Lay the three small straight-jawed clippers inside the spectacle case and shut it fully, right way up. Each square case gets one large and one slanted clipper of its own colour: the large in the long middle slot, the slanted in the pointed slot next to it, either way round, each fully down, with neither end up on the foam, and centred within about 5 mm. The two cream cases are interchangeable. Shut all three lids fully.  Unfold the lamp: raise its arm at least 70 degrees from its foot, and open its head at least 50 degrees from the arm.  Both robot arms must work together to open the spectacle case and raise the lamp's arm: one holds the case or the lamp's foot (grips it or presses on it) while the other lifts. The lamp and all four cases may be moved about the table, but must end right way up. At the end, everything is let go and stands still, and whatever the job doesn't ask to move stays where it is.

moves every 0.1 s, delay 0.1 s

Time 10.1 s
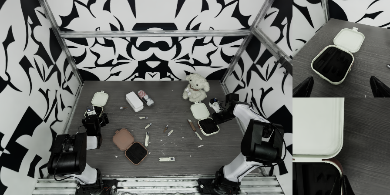C552 R610710367493596528595498532002 L423704374475541587595495530090

R519484491504484504498
R525483491505485503498
R527483493505483503498
R522484496505485504498
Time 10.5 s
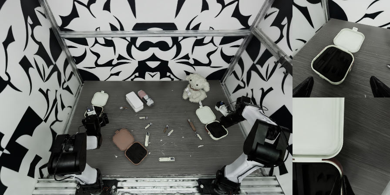C552 R619709362489596527591498542002 L423704374475541587595495530090

R525490494504485504498
R521495493503484504498
R514495495503486505498
R508501498503489504498
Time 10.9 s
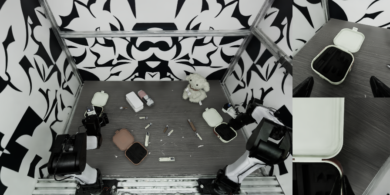C552 R630710359487596526586498551002 L423704374475541587595495530090

R501505502504492504498
R498506504504494504498
R496508503503496505498
R496507503503497505498
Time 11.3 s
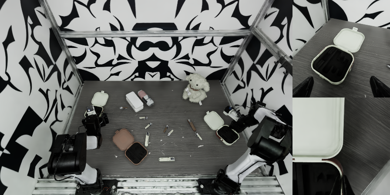C552 R631714358485596525583499556002 L423704374475541587595495530090

R496506504504498505498
R496505504504498504498
R496502504504499504498
R496502504503499504498
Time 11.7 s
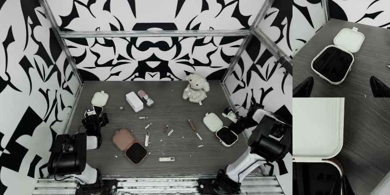C552 R631717358485596525582498557002 L423704374475541587595495530090

R496502504503499505498
R496504503503499505498
R495502503503499505498
R496500502503499504498
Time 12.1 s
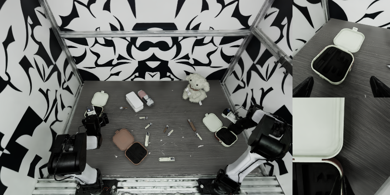C552 R631719358484595527582498557002 L423704374475541587595495530090

R496500502502499504498
R497499502501499503498
R497499502501499503498
R497499501501499503498
R497499501501499503498
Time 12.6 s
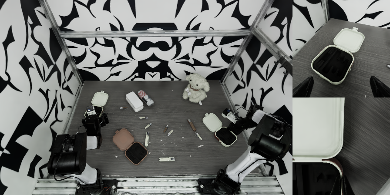C552 R631719359483595527582498557002 L423704374475541587595495530090

R497499501501499503498
R497499501
R498499501
hold
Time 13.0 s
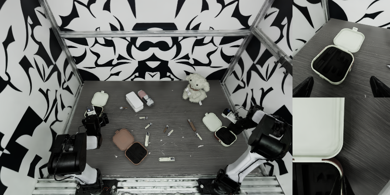C552 R630719359482594528582499558002 L423704374475541587595495530090

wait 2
R499499500500500501514 L493496506495504500490
R499499500500500501514 L486492513491508500490
R500492500500500500511 L479491522487513501482
R502485500 L480491526485517501487
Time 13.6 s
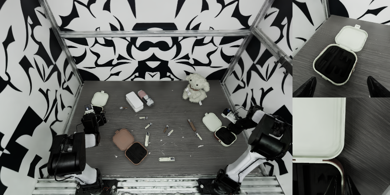C552 R630719359479594528581501558015 L416702379478548585596497526071

R502479501 L484501524481521501481
R502475500 L487514521476523500487
R501479500 L488521517474523499480
R501483499 L489520515475523499487
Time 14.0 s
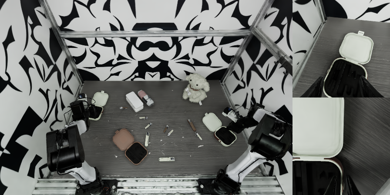C552 R630716359479594527581502558015 L408700389490560579599501512050

R501486499 L497516506481518499493
R502487500502501497500 L498515504483517498487
R503487501503501497500 L498514502483516498487
R503487502503501497500 L493511507485514498493
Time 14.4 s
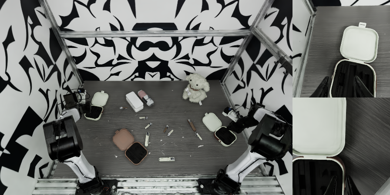C552 R630715359479594527581502558015 L404703394502573568600501496031

R503489502503500497500 L495507504489511499500
R502494501 L499509500490510499490
R502499500 L500511498491509498490
L498511501492508498494
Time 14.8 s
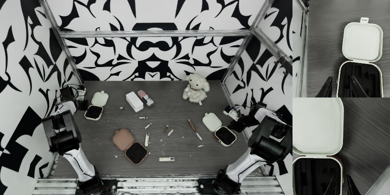C552 R630712359480594529581499558015 L402705396507579561599501488021

L497509501493507498500
L497508502494506498500
L497507502495506499500
L498506502496506499500
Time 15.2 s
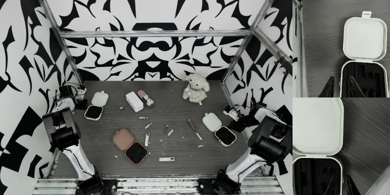C552 R630712359480594529581499558015 L400707397509582556599500483021

L499504500497505498500
L500503499498503498500
L501501499498502498500
hold
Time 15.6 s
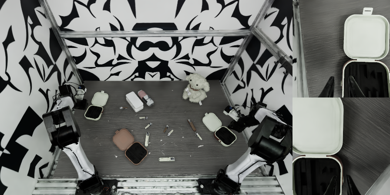C552 R630712359481594529582499558015 L400707397511583555598499482021

hold
hold
hold
hold
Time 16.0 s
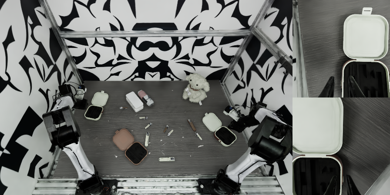C552 R630712359481594528582499558015 L400707398512583554598499481021

hold
hold
hold
hold
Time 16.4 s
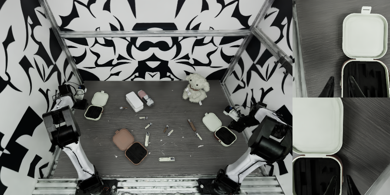C552 R630712359481594528582499558015 L400708397513584553598498480021

hold
L500509500500501500500
L501516499500502500500
L501517499
L501519498
L501518498501502500500
L501517498
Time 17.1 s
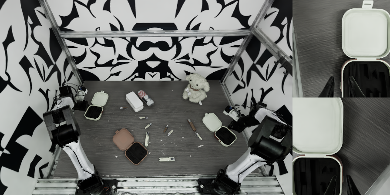C552 R630712359481594528582499558015 L400712397514584553598497478021

L501515499
L501514499
L501513499
L502514498
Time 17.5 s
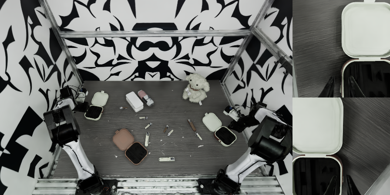C552 R630712359481594528582499558015 L400715397514583553597498478021

L502514498
L502511498
L501508499
L502506498
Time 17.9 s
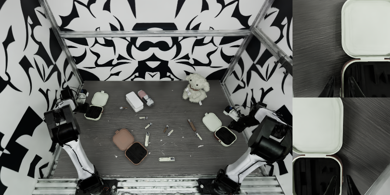C552 R630712359481594528582499558015 L400717397514583554597498478021

L502506498
L502506498
L502506497
L502505497
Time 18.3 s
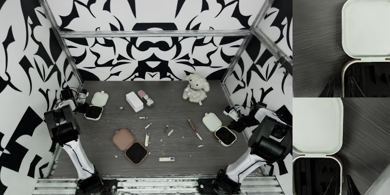C552 R630712359481594528582499558015 L400718397514583554597498478021

L501503499
hold
hold
hold
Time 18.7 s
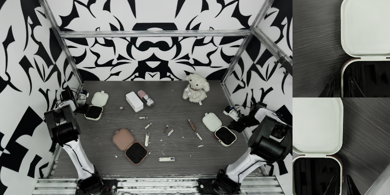C552 R630712359481594528582499558015 L400718397514583554597498477021

hold
hold
L501501499500500500480
L501500499500500500480
L501500499500500500494
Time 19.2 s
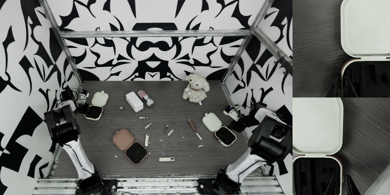C552 R630712359481594528582499558015 L400718397515583554597498477002

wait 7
L500486498
L501472496499501500499
L508468484499508500499
L514464473500514500499
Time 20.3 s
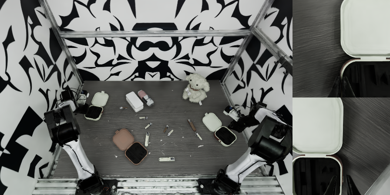C552 R630712359481594528582499558015 L402717394517585550597496474002

L511466480503513501499
L514472475504516500499
L518479472505519499499
L517483475504518499499
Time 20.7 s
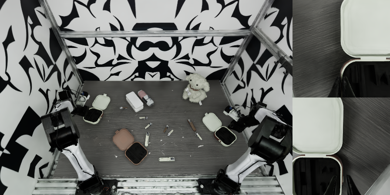C552 R630713359481594528582499558015 L405713386522585548593496463002

L519481473505519499499
L520479473506521499499
L518479476506519499499
L519480474506520499499
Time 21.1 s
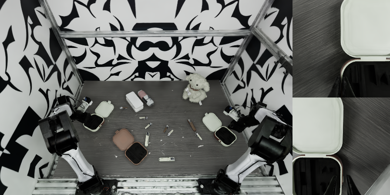C552 R630713359481594528582499558015 L410713375531585542585495448002

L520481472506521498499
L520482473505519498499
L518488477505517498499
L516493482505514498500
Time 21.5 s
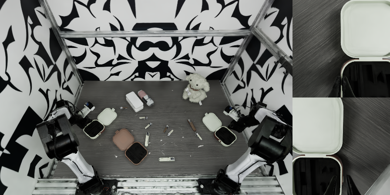C552 R630713359481594528582499558015 L415712367539584538574497433000

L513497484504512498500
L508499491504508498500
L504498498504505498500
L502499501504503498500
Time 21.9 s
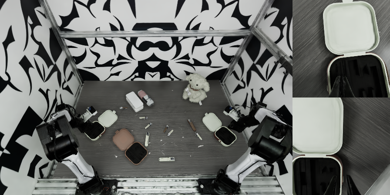C552 R630713359481594528582499558015 L418715363542584535568496427000

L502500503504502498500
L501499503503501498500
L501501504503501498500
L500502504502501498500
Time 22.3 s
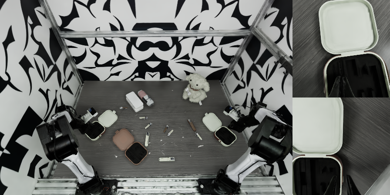C552 R630713359481594528582499558015 L418716363542584536568498427000

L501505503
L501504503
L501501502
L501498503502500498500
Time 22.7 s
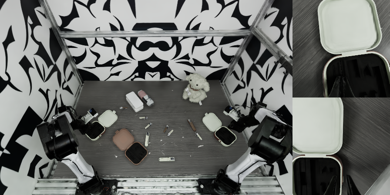C552 R630713359481594528582499558015 L417718363542584536568498426000

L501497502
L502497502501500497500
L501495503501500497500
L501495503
